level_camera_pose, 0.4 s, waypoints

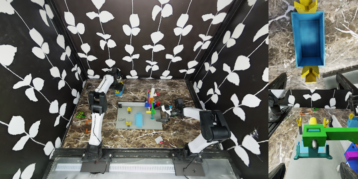R 181 763 380, -97 25 2, 1 -3 100, 87. L -148 781 642, 9 97 24, 96 -2 -27, 79. Camera 883, 1 77 63, 100 -1 0
R545691345403525502501497600087 L463695410509597524596498473079

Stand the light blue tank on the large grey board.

R545691345403525502501498600088 L462698411507597525597499476080
